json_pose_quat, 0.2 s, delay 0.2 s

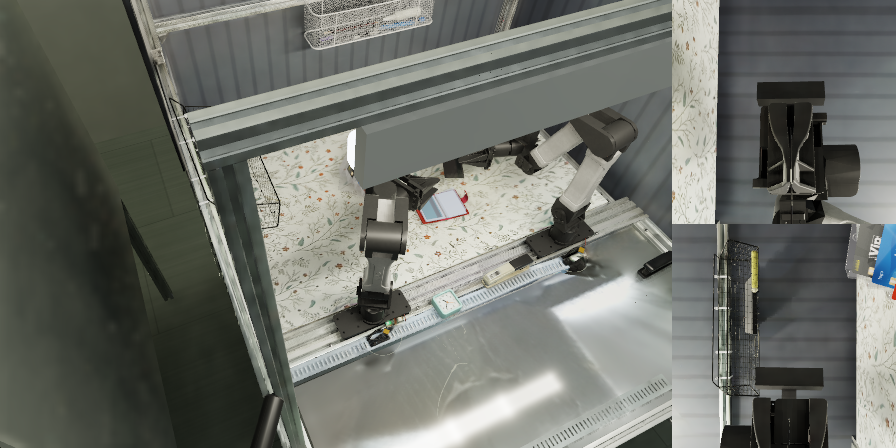R 251 -92 181, 32 95 -2, -2 -1 -100, 0. L 204 26 180, 39 -92 -2, 2 -2 100, 36. Camera -483 624 1173, 55 -24 -80, -40 -91 0
{"right": {"position": [0.251, -0.092, 0.181], "rotation": [0.693, -0.702, 0.122, -0.106], "gripper": 0.000}, "left": {"position": [0.204, 0.026, 0.180], "rotation": [0.686, 0.700, 0.145, 0.135], "gripper": 0.036}}

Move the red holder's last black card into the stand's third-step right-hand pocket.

{"left": {"position": [0.215, 0.000, 0.179], "rotation": [0.687, 0.699, 0.146, 0.135], "gripper": 0.028}}
